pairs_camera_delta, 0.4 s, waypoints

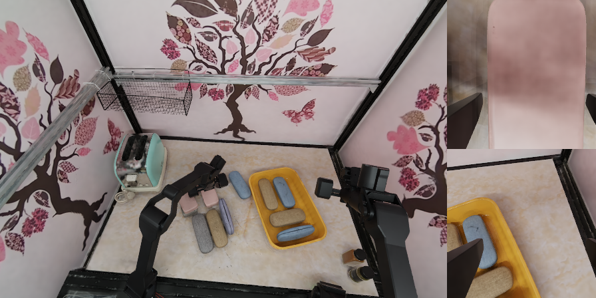R 397 132 678, 16 -7 98, 97 18 -15, 86. L -79 195 960, -9 42 90, 94 -27 22, 86. Camera 885, 0 -64 -77

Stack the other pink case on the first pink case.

R: position x=+0 y=+0 z=+0 rotation rx=+0.0 ry=-0.1 rz=+0.0 | L: position x=+0 y=+3 z=+4 rotation rx=+0.0 ry=-0.1 rz=-0.2 grip=-36
